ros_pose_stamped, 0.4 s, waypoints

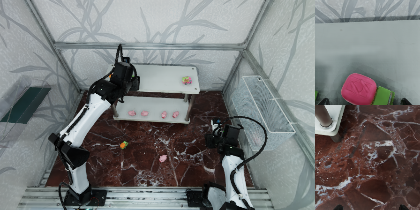R 278 -345 139, 69 6 -72, 8 -100 0, 53. L 472 92 368, 86 -2 -50, -5 -100 -4, 69. Camera -110 -52 894, 62 0 -78, 1 -100 0
right_pose: {position: {x: 0.2780, y: -0.3451, z: 0.1385}, orientation: {x: -0.927, y: -0.037, z: -0.372, w: 0.017}}
right_gripper: {position: 0.0528}
left_pose: {position: {x: 0.4716, y: 0.0924, z: 0.3684}, orientation: {x: -0.867, y: 0.030, z: -0.498, w: 0.005}}
left_gripper: {position: 0.0692}

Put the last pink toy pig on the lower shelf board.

right_pose: {position: {x: 0.2780, y: -0.3451, z: 0.1386}, orientation: {x: -0.927, y: -0.037, z: -0.372, w: 0.017}}
right_gripper: {position: 0.0535}
left_pose: {position: {x: 0.3842, y: 0.0653, z: 0.4032}, orientation: {x: -0.855, y: 0.023, z: -0.518, w: -0.032}}
left_gripper: {position: 0.0648}
